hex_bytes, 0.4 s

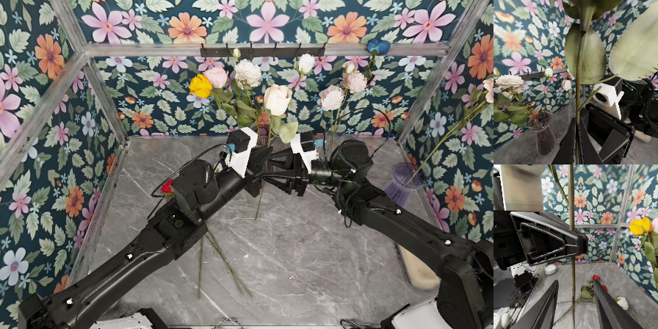R 44 527 421, -99 -6 8, 8 1 100, 48. L 41 465 418, 72 -9 69, 69 2 -72, 4. Camera 886, 0 77 63, 100 0 0

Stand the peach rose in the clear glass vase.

800800800800800800B097FA8008037F7800807FFF
